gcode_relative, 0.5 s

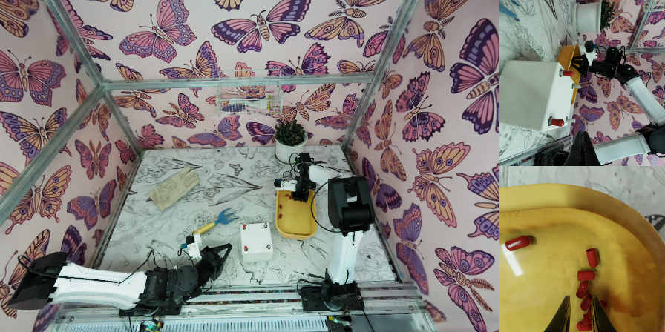R 397 -243 34, 15 12 -98, 96 -27 11, 22. L 126 37 171, 72 -66 -22, 15 -15 98, 0. Camera -134 -38 874, 65 0 -76, -2 -100 -2

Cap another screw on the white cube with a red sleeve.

T1 G91 G1 X4.6 Y1.2 Z-10.2 A-0.1 B0.1 C0.0 S21.5
